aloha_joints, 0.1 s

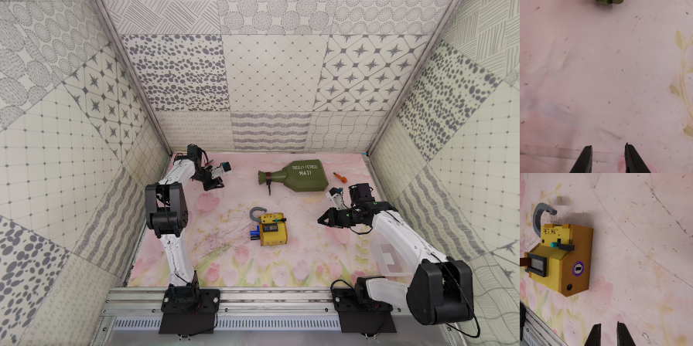R joints 6 71 47 -45 -35 6, 249 -184 126, 24 60 -76, 17 -80 -58, 14. L joints 3 118 95 -51 30 72, 455 242 95, 25 -50 -83, -94 -31 -9, 26. Camera -128 62 882, 63 0 -77, 0 -100 0
[0.044, 2.068, 1.654, -0.886, 0.522, 1.251, 0.28, 0.096, 1.243, 0.824, -0.781, -0.609, 0.108, 0.15]

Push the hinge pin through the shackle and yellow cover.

[0.104, 2.168, 1.739, -0.817, 0.611, 1.203, 0.30, 0.096, 1.243, 0.824, -0.781, -0.609, 0.108, 0.14]
